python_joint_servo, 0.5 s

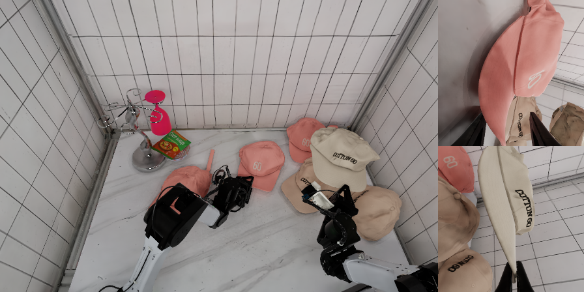R joints 19 71 8 68 50 -82, 307 -332 201, 86 -51 5, -14 -15 98, 4. L joints -40 131 63 46 0 -99, 431 -62 35, 70 -61 -37, 39 -11 92, 46. Camera -96 61 903, 64 0 -77, -1 -100 0
right.servo_j([0.337, 1.236, 0.145, 1.179, 0.875, -1.438])
right.gripper.move(0.004)
left.servo_j([-0.704, 2.279, 1.099, 0.808, 0.002, -1.737])
left.gripper.move(0.046)

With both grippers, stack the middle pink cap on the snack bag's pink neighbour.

right.gripper.move(0.000)
left.servo_j([-0.704, 2.240, 1.120, 0.686, 0.006, -1.829])
left.gripper.move(0.006)
